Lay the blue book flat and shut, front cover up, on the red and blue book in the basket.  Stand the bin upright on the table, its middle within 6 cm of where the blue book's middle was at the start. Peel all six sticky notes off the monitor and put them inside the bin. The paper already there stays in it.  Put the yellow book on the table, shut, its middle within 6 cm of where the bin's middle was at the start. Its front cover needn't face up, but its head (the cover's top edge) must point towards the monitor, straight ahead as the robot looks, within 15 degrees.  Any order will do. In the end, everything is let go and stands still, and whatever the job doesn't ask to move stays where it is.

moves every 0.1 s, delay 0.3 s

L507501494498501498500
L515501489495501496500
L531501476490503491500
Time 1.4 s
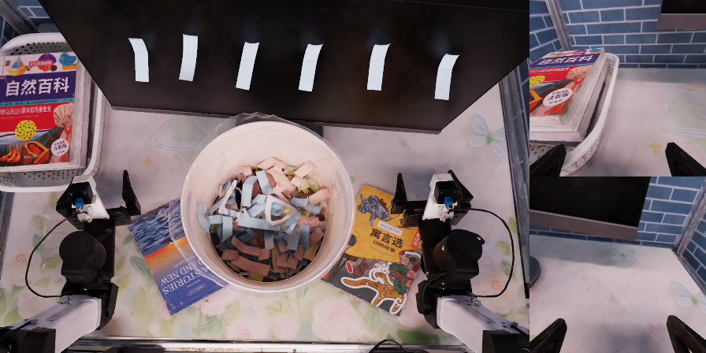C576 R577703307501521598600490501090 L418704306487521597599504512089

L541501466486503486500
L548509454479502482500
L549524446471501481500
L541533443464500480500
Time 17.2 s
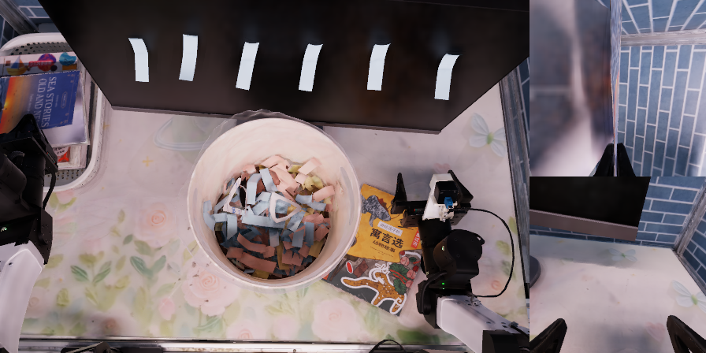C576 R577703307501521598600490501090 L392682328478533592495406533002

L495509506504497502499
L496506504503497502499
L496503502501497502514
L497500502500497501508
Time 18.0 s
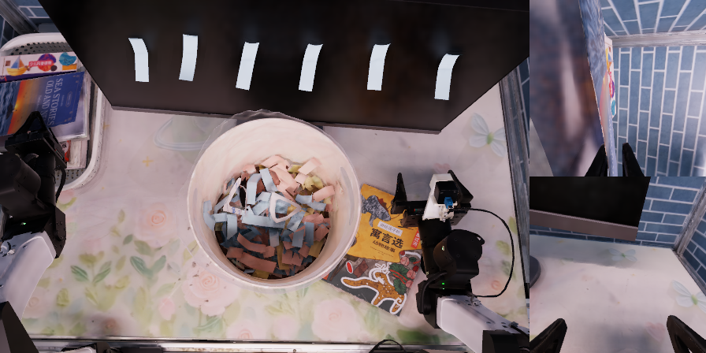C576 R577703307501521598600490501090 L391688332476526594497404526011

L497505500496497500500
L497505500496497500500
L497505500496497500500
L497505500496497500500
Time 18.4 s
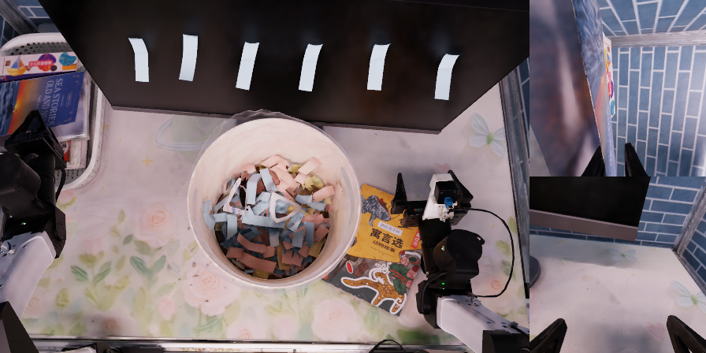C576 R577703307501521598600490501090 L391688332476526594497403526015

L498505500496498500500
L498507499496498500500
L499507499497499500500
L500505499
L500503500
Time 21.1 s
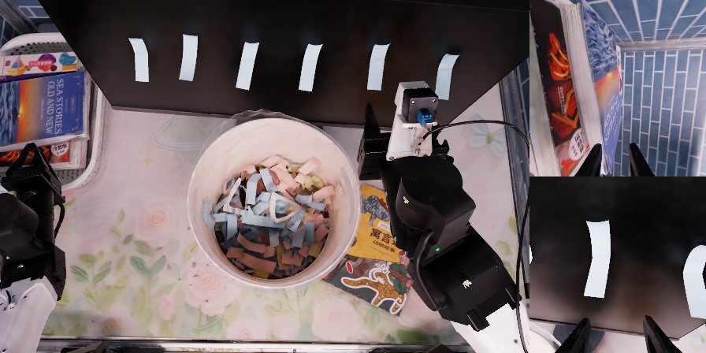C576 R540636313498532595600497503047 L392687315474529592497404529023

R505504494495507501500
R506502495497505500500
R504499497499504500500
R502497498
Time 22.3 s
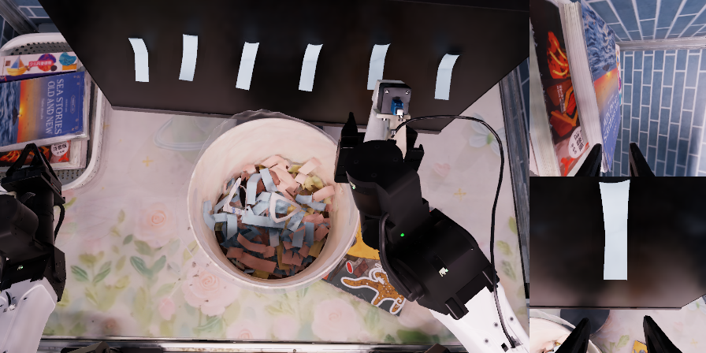C576 R536640311507547588600498493047 L393687314474528592497404528023

R500496505
R500491511501500500500
R501486518502500500500
R501485521502500499500
R503485523502500499500
R502485522502499498500
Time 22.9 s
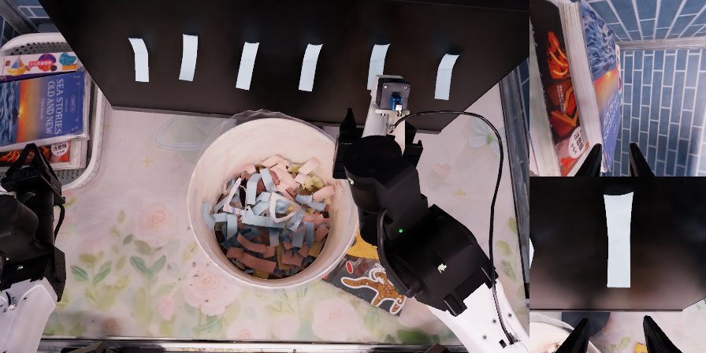C576 R535638313507546589600499492047 L393687314474528592497404528023

R501489519
R500491515501498498500
R500496509
R500500504
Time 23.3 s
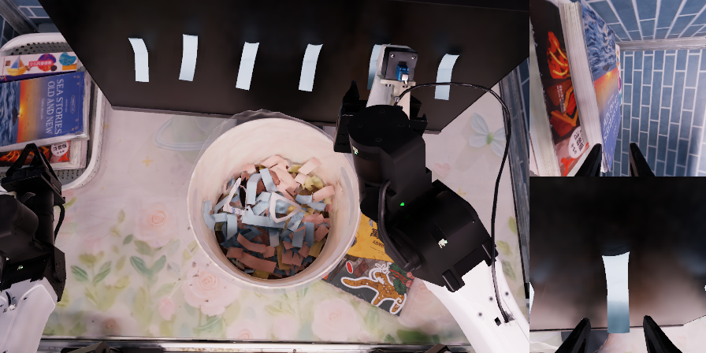C576 R536632320509542590599500490047 L393687314474528592497404528023

R500501502499498499495
R500501502499498499495
R500501502499498499492
R500502501499498499492
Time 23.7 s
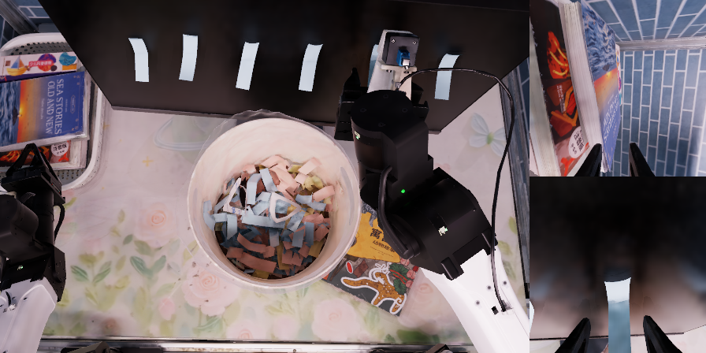C576 R536630323510541591599499490046 L393687314474528592497404528023

R500502501499499499492
R500501500499499500492
R500501500500500500492
R500500500500500500492
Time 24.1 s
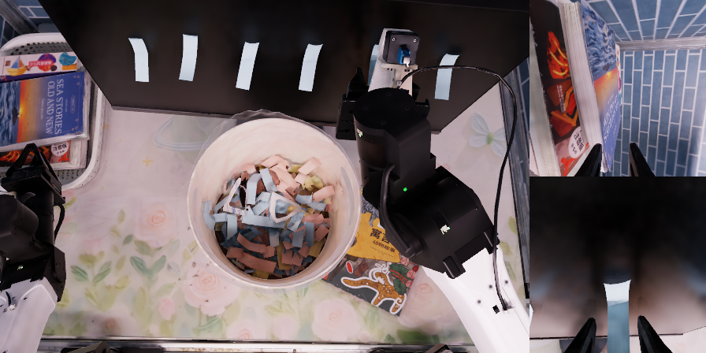C576 R536630323509542590600498491036 L393687314474528592497404528023

R500500500500500500492
R500500500500500500492
R500499500500500500492
R500499500500500500492
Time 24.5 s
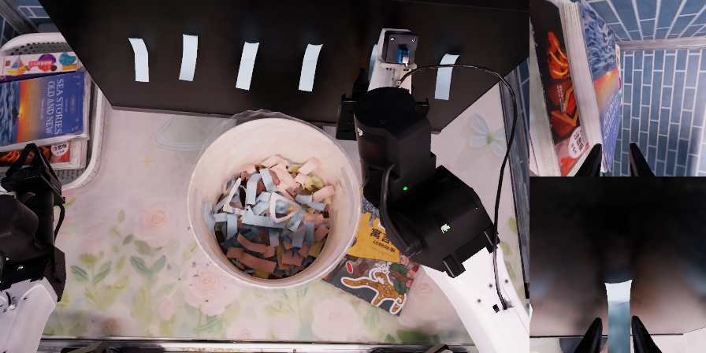C576 R536630323508542590600498492024 L393687314474528592497404528023

R499499500500500500492
R499499500501500500495
R499499500501500500495
R500499500501500501506
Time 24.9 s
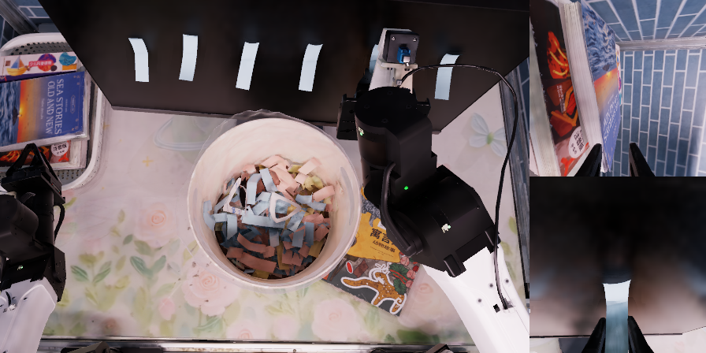C576 R536631323509542590600498491017 L393687314474528592497404528023

hold
hold
hold
R499496493
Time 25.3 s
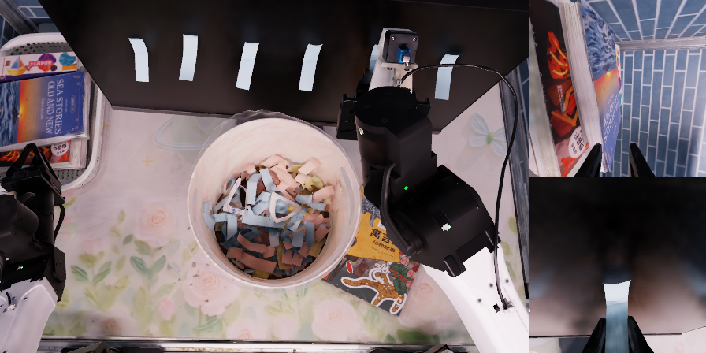C576 R536631323509543590600498491017 L393687314474528592497404528023

R499493486
R494493473499499500500
R488492461498498500500
R474507454493494499500
R465521453489492499500
R457535455486491498500
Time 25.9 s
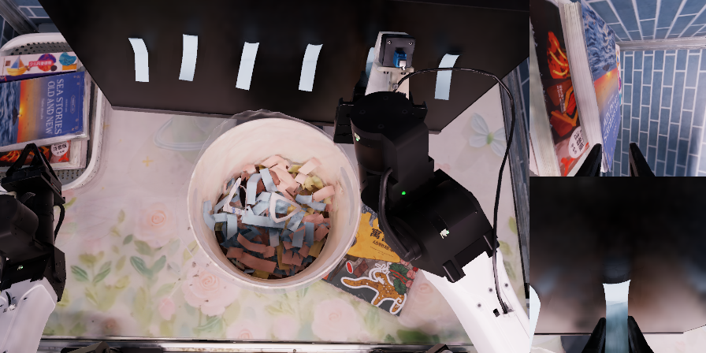C576 R533630320507542590600498494017 L393687314474528592497404528023

R453544457484490497500
R454552460482490495500
R454559463480489494500
R461573469476488493500
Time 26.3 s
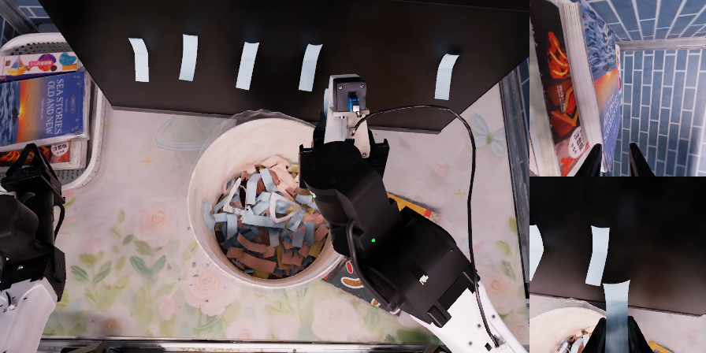C576 R518633307494548587600499507017 L393687314474528592497404528023

R469581473474487492500
R483587480472487491500
R491588485472487491500
R496585489475488492500
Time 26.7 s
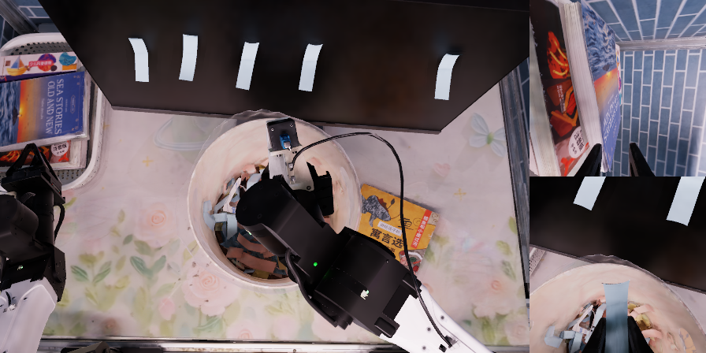C576 R503649296485563576598497521017 L393687314474528592497404528023

R498579493479489494500
R496565494486491497500
R494554496491494499500
R494538498496496500500
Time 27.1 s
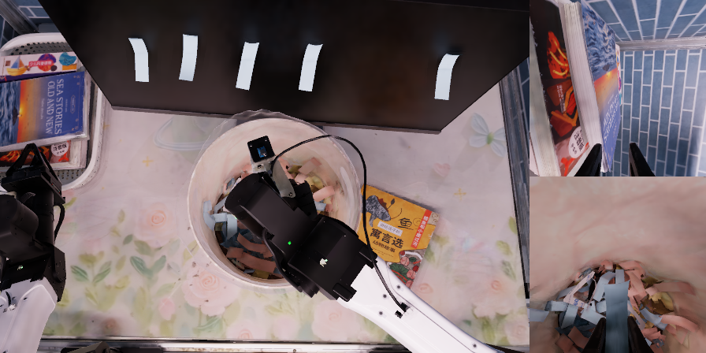C576 R501675292485582555595496532017 L393687314474528592497404528023

R495528500498498501500
R497517501
R499510500
R500507500
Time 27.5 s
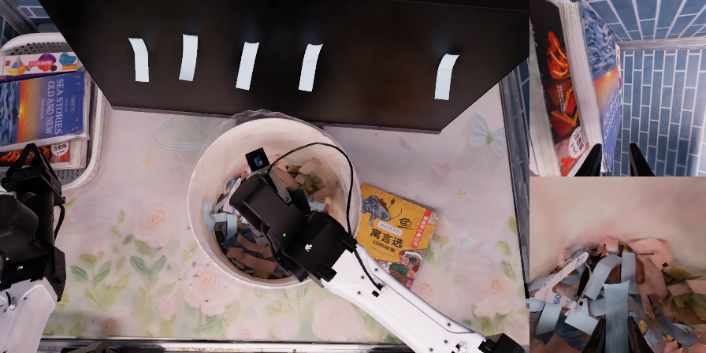C576 R500691291483587546593498538017 L393687314474528592497404528023

R502507499
R503508498498499498520
R504508497498499497520
R504508497498500497513
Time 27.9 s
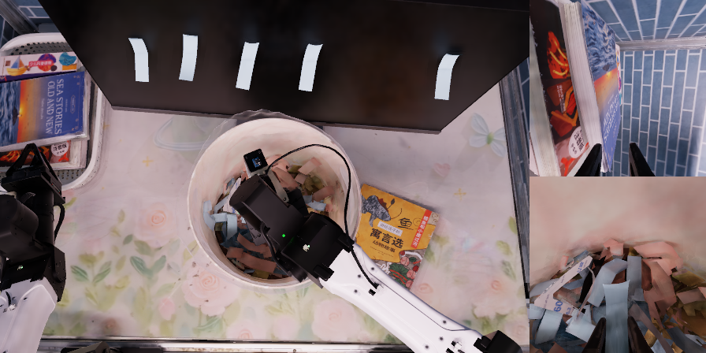C576 R499693292481586547592500538017 L393687314474528592497404528023

R503505498498500498500
R503504498
R503503498
R503502498
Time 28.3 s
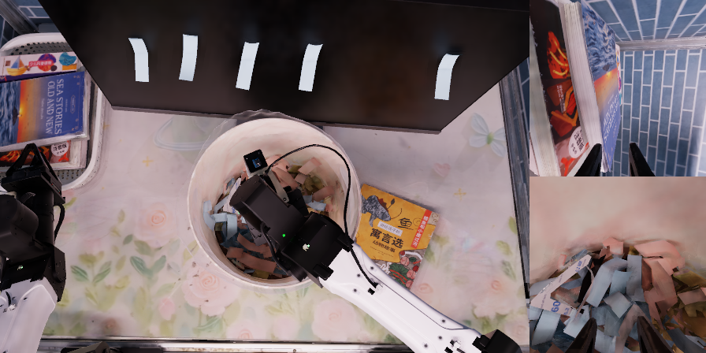C576 R499694291481586547592499539036 L393687314474528592497404528023

R502502498
R501501499
hold
hold
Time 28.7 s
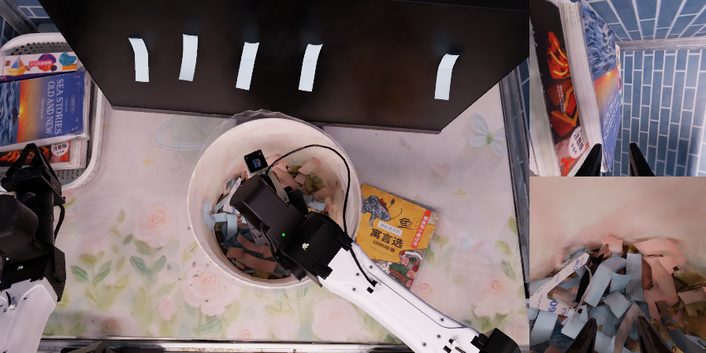C576 R499695291482587546592499539036 L393687314474528592497404528023

hold
R500490500
R500480500
R499458501503501501500
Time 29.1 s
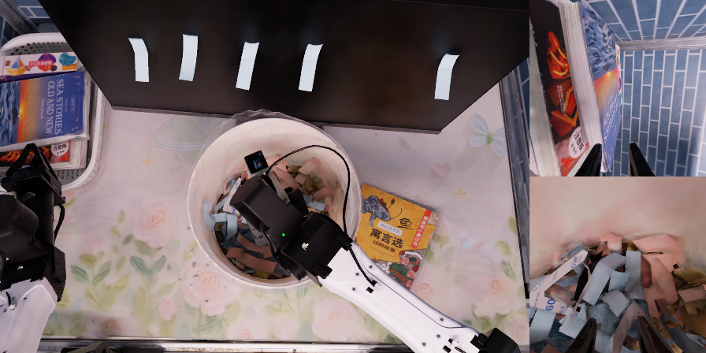C576 R500695291483588545592498539036 L393687314474528592497404528023

R497438503506502503500
R498422503514507505500
R503417502520511506500
R515416501524515506500
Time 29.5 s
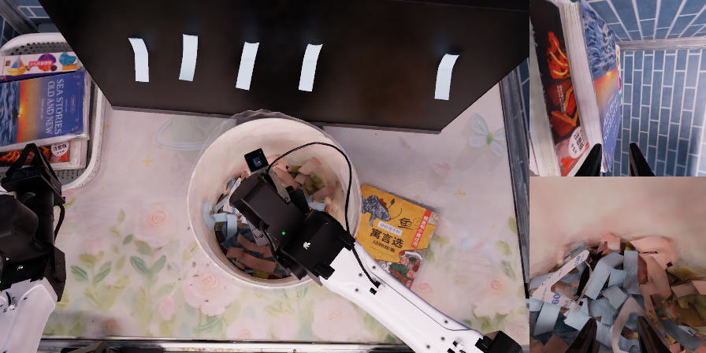C576 R500689291483588545592498539036 L393687314474528592497404528023

R528409504527518508500
R550412513527520509500
R565419518526520508500
R576434521522518506505
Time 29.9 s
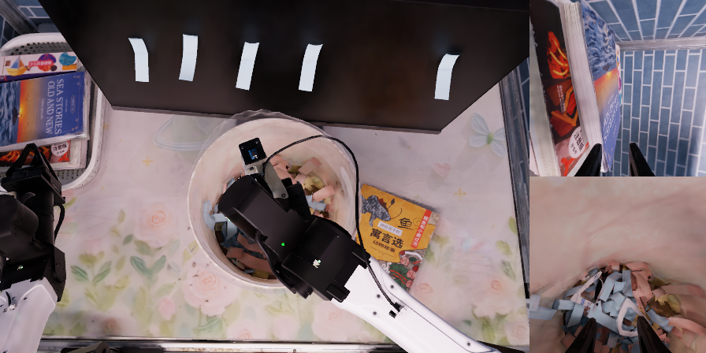C576 R498669292483579559594496533036 L393687314474528592497404528023

R582447524519517504505
R579455523517515502505
R574457522517512502500
R570457521517510502500
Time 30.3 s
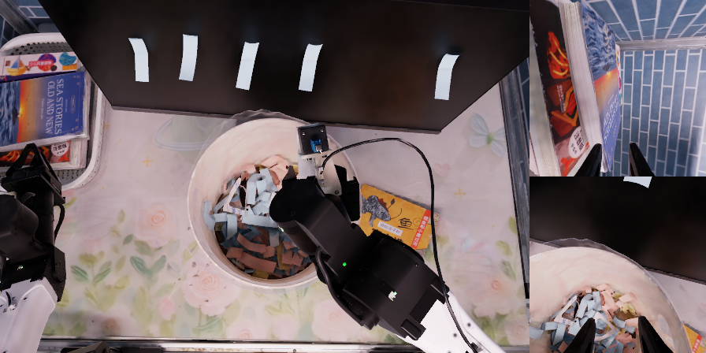C576 R517649297491563577599497514039 L393687314474528592497404528023

R566456519517509503500
R552461523516505503500
R538466527514503503500
R518477532511499502500
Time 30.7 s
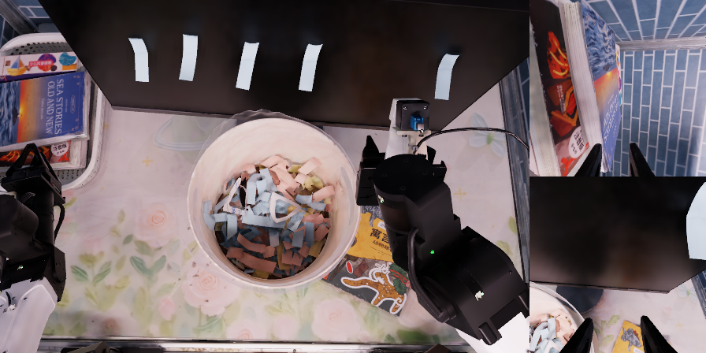C576 R545640304506554584600495496042 L393687314474528592497404528023

R504483535509497502500
R496485533508496502500
R494481528509496503500
R496475517510497503500
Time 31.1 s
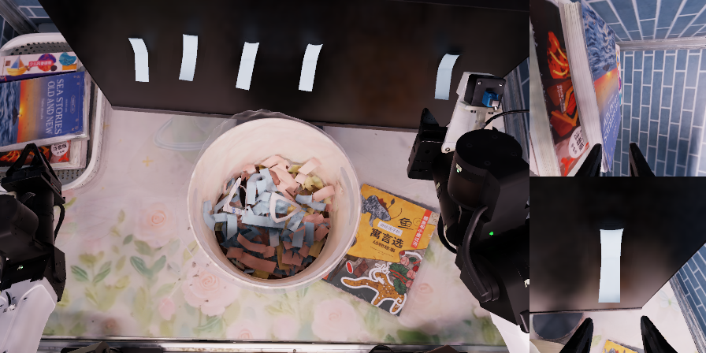C576 R560636311512549586599496488042 L393687314474528592497404528023

R497471509511499503500
R497471505510499503495
R497473504510499503495
R498475503509500503492
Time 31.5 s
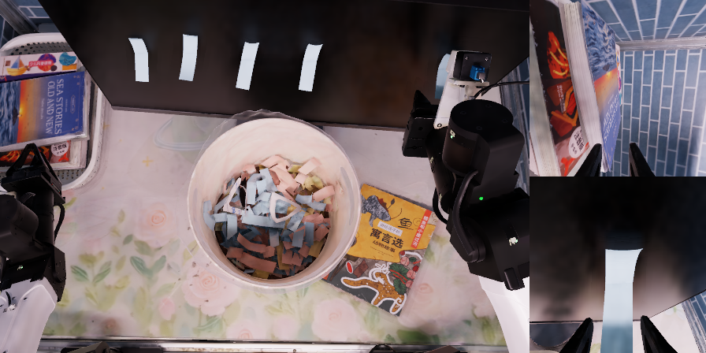C576 R559639319510550586599496491042 L393687314474528592497404528023

R498477503509499503492
R499479502508500502492
R499484501506500502492
R500489499503500501492
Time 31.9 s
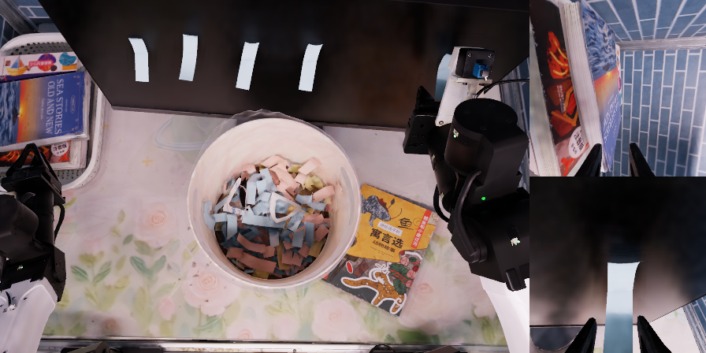C576 R559637320509547588600497491034 L393687314474528592497404528023

R501494498502500501492
R501497498501500500492
R500500498500500500492
R500501497500500500492
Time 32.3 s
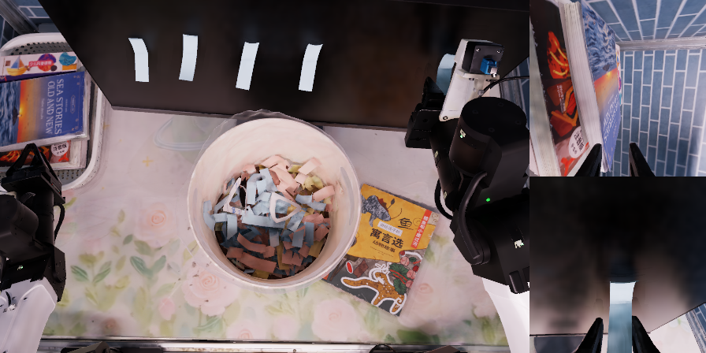C576 R559633321508543590600499491023 L393687314474528592497404528023

R501501498499500500493
R501502498499500500495
R501503499499500500495
R500504499499500500506
